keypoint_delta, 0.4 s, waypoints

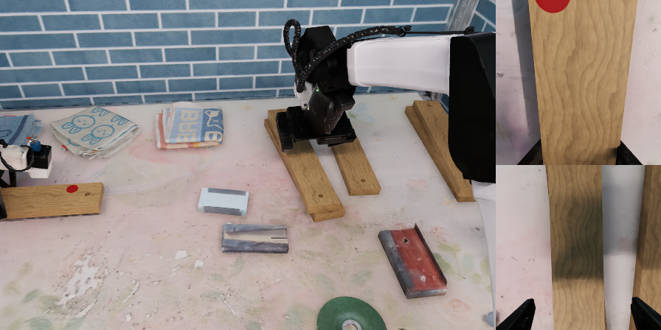R 126 488 618, -7 91 41, 98 -1 20, 87. L -399 524 492, 18 98 2, 13 0 -99, 58. Camera 561, 2 66 75, 100 -3 0

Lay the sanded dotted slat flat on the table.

R498526502494499502502500504 L501518504498500540507500460
